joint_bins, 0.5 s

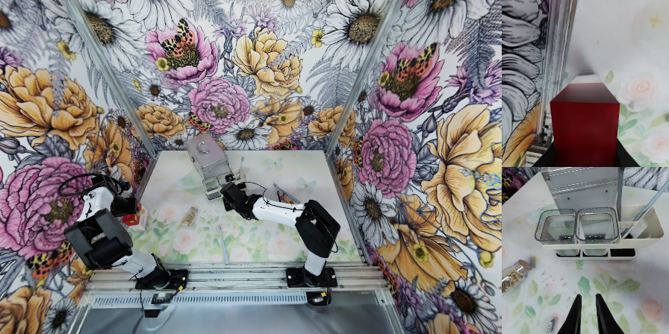R joints 54 100 66 -13 19 24, 316 35 138, 65 33 -68, 40 -92 -7, 18. L joints 37 89 66 -56 4 25, 255 483 116, 20 6 -98, 22 -98 -2, 41. Camera -149 -51 902, 65 -1 -76, -1 -100 0

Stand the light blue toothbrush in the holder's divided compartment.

145 167 195 33 104 164 49 129 128 127 129 129 129 103
